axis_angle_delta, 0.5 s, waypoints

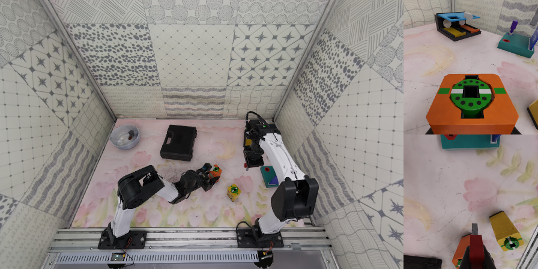R 277 -275 174, -2 0 -100, -100 -5 2, 11. L 285 -114 53, 52 -80 -29, -82 -56 8, 52. Camera -106 -40 878, 63 -1 -78, -1 -100 1

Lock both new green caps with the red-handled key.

right position: -1.1 -5.1 -1.5; rotation: 0.00 -0.10 -0.99 10.2; gripper: 0.0
left position: 0.5 3.4 3.5; rotation: -0.22 0.62 0.76 26.8; gripper: 4.0
